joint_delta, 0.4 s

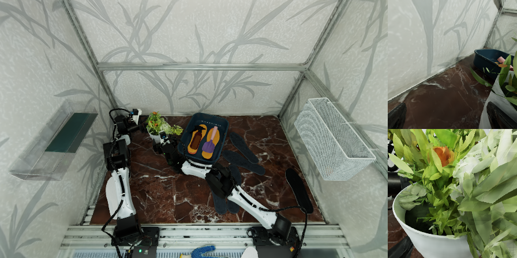R joints 54 170 137 28 29 2, 501 242 71, 91 41 -8, 42 -91 1, 93. L joints 18 159 117 31 70 -1, 635 333 80, 58 -81 -7, -79 -59 20, 93. Camera -115 52 889, 64 0 -77, 0 -100 0

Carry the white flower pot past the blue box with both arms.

R500497497498501500501 L500507495504498499501
